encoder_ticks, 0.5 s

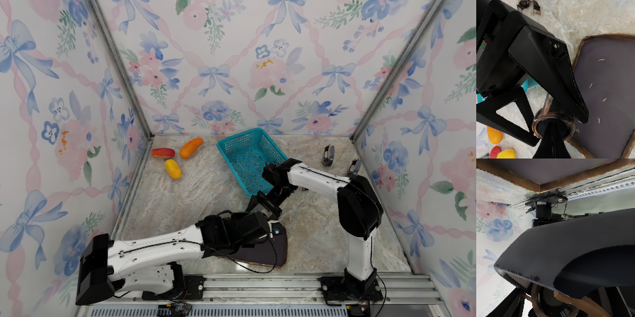R joints 38 116 88 -77 -71 72, 176 36 173, -65 70 -30, -72 -69 -4, 67. L joints -71 66 52 -40 -26 28, 165 46 181, 58 -36 -73, -80 -12 -58, 1. Camera -125 106 871, 63 -2 -77, 0 -100 2
2479,3369,3046,1177,1236,2862,67,1240,2801,2644,1591,1754,2366,1

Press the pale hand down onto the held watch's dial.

2478,3369,3047,1170,1232,2863,62,1253,2807,2636,1600,1761,2370,0
